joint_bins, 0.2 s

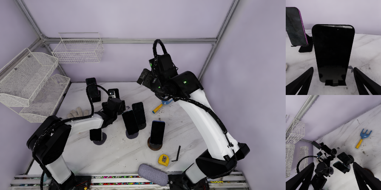R joints 32 93 119 -66 10 52, 358 -103 380, 71 26 -65, -17 -84 -52, 92. L joints -34 106 59 10 -36 -22, 444 118 108, 86 11 -49, 12 -99 -1, 92. Camera -57 -62 795, 64 -1 -77, -1 -100 1

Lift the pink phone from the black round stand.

128 128 128 128 128 128 255 128 128 127 129 128 128 255
